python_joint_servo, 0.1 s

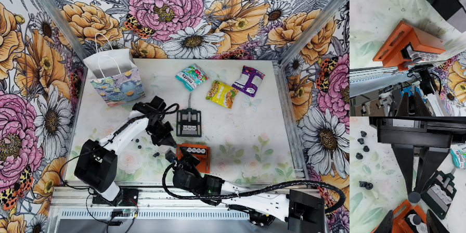R joints 77 85 45 -4 38 6, 186 32 129, 73 40 -55, 64 -68 36, 41. L joints -26 105 75 -64 46 -56, 229 55 116, -37 -62 -70, 59 -73 34, 9. Camera 58 51 912, 35 0 -94, 4 -100 1
right.servo_j([1.342, 1.485, 0.786, -0.076, 0.660, 0.109])
right.gripper.move(0.041)
left.servo_j([-0.450, 1.827, 1.301, -1.116, 0.798, -0.979])
left.gripper.move(0.009)

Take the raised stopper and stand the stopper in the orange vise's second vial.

right.servo_j([1.335, 1.496, 0.800, -0.058, 0.693, 0.114])
right.gripper.move(0.042)
left.servo_j([-0.457, 1.808, 1.296, -1.108, 0.828, -0.986])
left.gripper.move(0.005)
